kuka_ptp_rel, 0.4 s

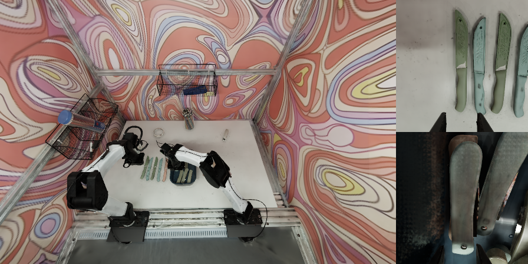R joints 54 130 103 -55 -1 50, 279 75 38, 8 13 -99, 6 -99 -12, 30. L joints -1 88 62 -57 1 1, 290 296 103, 14 -1 -99, -3 -100 1, 29. Camera -120 -68 896, 64 0 -77, -1 -100 -1

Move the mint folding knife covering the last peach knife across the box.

R: PTP_REL {A1 0.01, A2 -0.05, A3 -0.17, A4 0.16, A5 0.26, A6 -0.03}
R: GRIP(31.5)
L: PTP_REL {A1 0.10, A2 0.13, A3 0.06, A4 -0.10, A5 0.04, A6 0.18}
L: GRIP(28.1)
